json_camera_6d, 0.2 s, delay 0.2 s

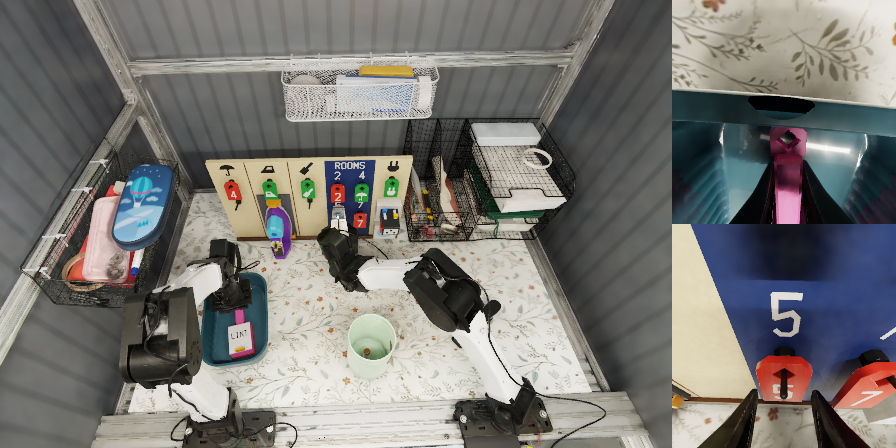R 9 10 1014, -1 -56 83, 100 -4 -1, 49. L -271 224 944, -2 50 87, 97 -19 14, 22. Camera 900, -2 -61 -79
{"right": {"position": [0.009, 0.010, 1.014], "rotation": [-0.037, -0.824, -0.565, 0.999, -0.035, -0.015], "gripper": 0.049}, "left": {"position": [-0.271, 0.224, 0.944], "rotation": [-0.232, -0.845, 0.481, 0.972, -0.190, 0.136], "gripper": 0.022}}

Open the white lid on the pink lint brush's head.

{"right": {"position": [0.014, 0.019, 0.926], "rotation": [-0.161, -0.730, -0.665, 0.918, -0.359, 0.172], "gripper": 0.050}, "left": {"position": [-0.269, 0.204, 0.899], "rotation": [-0.247, -0.815, 0.524, 0.969, -0.202, 0.142], "gripper": 0.000}}
